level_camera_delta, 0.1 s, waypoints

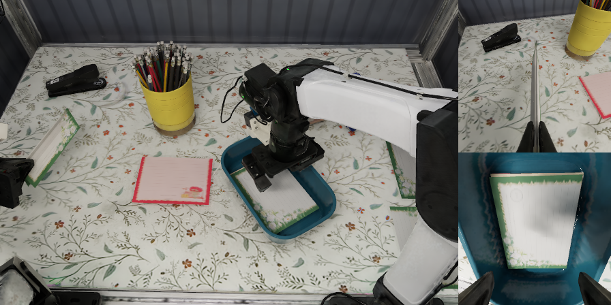R 90 607 371, 0 100 0, 87 0 50, 88. L -392 561 372, 24 50 83, 96 -1 -28, 4. Camera 704, -1 82 58, 100 2 0

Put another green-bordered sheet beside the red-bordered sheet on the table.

R499525503501500499501 L501501500500501500496
